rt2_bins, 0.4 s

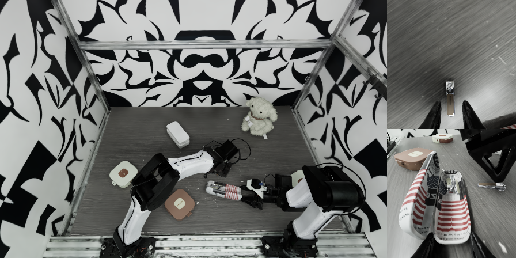R 207 -156 16, 25 90 -35, 96 -27 -1, 43. L 321 -70 42, 35 -24 -90, -55 -84 1, 24. Camera -122 67 885, 63 -1 -78, -1 -100 1

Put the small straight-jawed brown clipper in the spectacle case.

0 128 128 128 128 128 128 255 128 128 123 127 128 128 185
